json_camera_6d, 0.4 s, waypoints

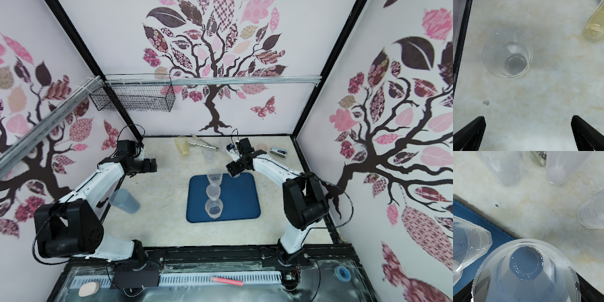R 47 84 825, -32 23 92, 79 -47 39, 83. L -419 84 785, -9 15 98, 99 -9 10, 89. Camera 800, 0 -64 -77
{"right": {"position": [0.047, 0.084, 0.825], "rotation": [-0.520, -0.853, 0.034, 0.793, -0.468, 0.390], "gripper": 0.083}, "left": {"position": [-0.419, 0.084, 0.785], "rotation": [-0.102, -0.985, 0.142, 0.991, -0.087, 0.103], "gripper": 0.089}}

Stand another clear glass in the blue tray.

{"right": {"position": [0.037, 0.100, 0.806], "rotation": [-0.559, -0.829, -0.032, 0.738, -0.515, 0.437], "gripper": 0.059}, "left": {"position": [-0.444, 0.059, 0.808], "rotation": [-0.160, -0.982, 0.097, 0.981, -0.147, 0.123], "gripper": 0.090}}
